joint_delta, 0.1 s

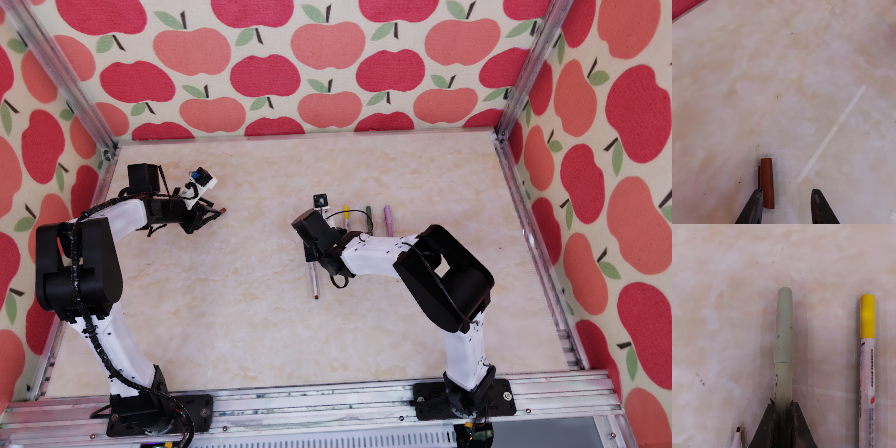R joints 44 111 63 -4 23 30, 378 -32 38, 67 10 -74, 12 -99 -3, 10. L joints 5 113 71 -15 39 45, 462 240 62, 46 -59 -66, -79 -62 1, 31. Camera -137 -44 913, 53 -2 -84, -5 -100 -1

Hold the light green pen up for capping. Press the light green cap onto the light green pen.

R498544511512576556490 L503517516487447464499
